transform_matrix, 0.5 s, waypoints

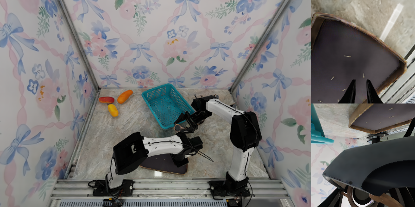R 268 -42 181, -40 86 -32, -90 -44 -3, 67. L 129 -33 59, 2 -3 -100, -93 -37 -1, 19. Camera -125 106 871, 63 -2 -77, 0 -100 2
right matrix: 0.167 -0.899 -0.405 0.268 -0.275 -0.437 0.857 -0.042 -0.947 -0.032 -0.320 0.181; gripper: 0.067
left matrix: 0.373 -0.927 0.025 0.129 -0.927 -0.374 -0.033 -0.033 0.040 -0.011 -0.999 0.059; gripper: 0.019

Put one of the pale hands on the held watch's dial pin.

right matrix: 0.154 -0.893 -0.422 0.267 -0.236 -0.448 0.862 -0.032 -0.959 -0.033 -0.280 0.176; gripper: 0.062
left matrix: 0.365 -0.931 0.006 0.125 -0.931 -0.365 0.006 -0.028 -0.003 -0.008 -1.000 0.048; gripper: 0.018
